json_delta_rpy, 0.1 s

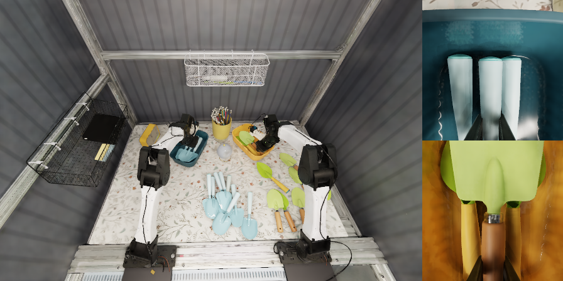R 493 -226 45, 23 16 -96, 54 -84 0, 23. L 548 165 36, 36 -16 -92, -40 -92 1, 19. Camera -49 60 799, 63 -1 -78, -2 -100 -1

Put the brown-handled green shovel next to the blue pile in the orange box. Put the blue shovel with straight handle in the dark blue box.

{"right": {"grip": 0.00}, "left": {"grip": 0.00}}
